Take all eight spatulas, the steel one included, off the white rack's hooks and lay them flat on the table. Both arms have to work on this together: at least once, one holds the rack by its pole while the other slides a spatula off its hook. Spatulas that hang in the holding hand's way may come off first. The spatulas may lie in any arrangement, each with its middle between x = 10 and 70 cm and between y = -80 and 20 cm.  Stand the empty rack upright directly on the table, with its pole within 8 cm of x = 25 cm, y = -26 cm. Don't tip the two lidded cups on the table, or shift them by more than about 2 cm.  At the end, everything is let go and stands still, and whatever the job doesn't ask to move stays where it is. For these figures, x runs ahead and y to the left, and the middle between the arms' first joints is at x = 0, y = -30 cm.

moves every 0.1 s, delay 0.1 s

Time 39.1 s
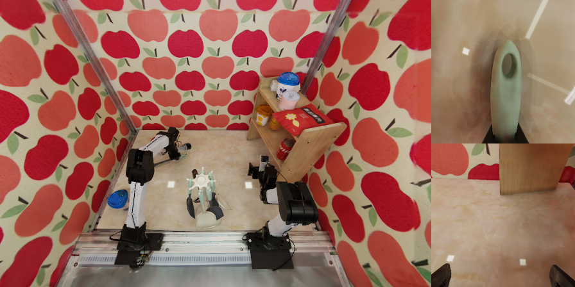C550 R562702381497529596600502502091 L436723405507599514541510409016

L499497502
L499498501
L499498501
L499498501
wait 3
L501498501501501500514
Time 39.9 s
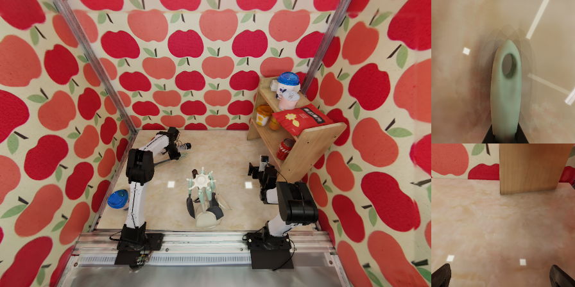C550 R562702381497529596600502502091 L436723405506599514541511409016

L501498501501501500513
L501498501501501500511
L502498500
L502498500
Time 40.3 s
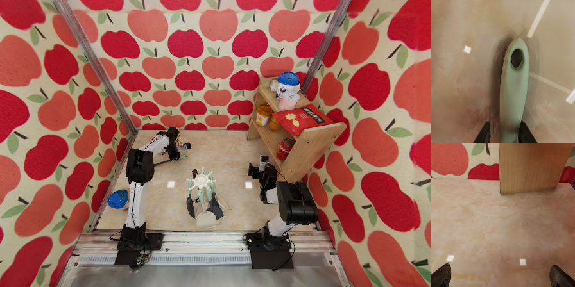C550 R562702381497529596600502502091 L435723405505599515541511409027

L502499500
L501498499
L501498499
L501486499
L501474499
L506454500504498494500
L512438500507496490500
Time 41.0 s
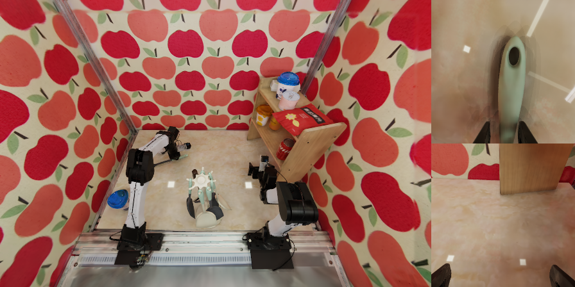C550 R562702381497529596600502502091 L435720405505599514541511409027

L519427495512492480500
L525423492515488472500
L525426486516486466500
L522429486517485463500
